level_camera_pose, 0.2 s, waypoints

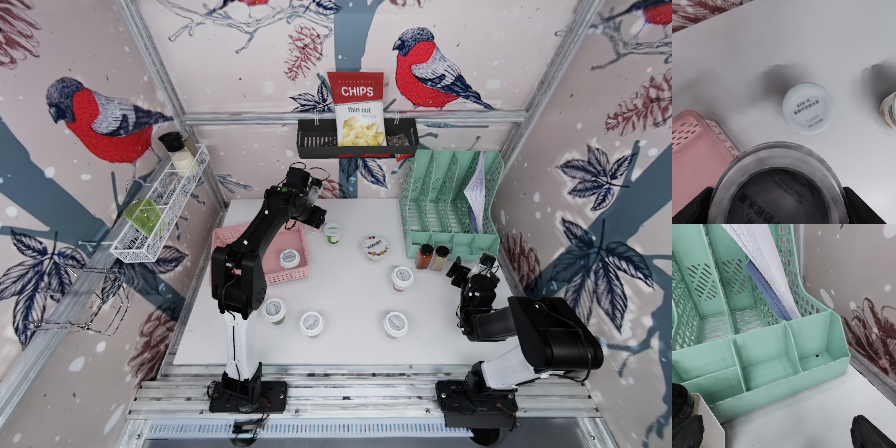R 436 760 472, 38 21 90, 91 9 -41, 85. L -86 690 620, 24 85 47, 89 0 -46, 71. Camera 878, -1 76 65, 100 1 0
R609690368538521590591509459085 L479673405524585547589500454071

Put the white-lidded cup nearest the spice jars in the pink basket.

L464670412527584547587499451067
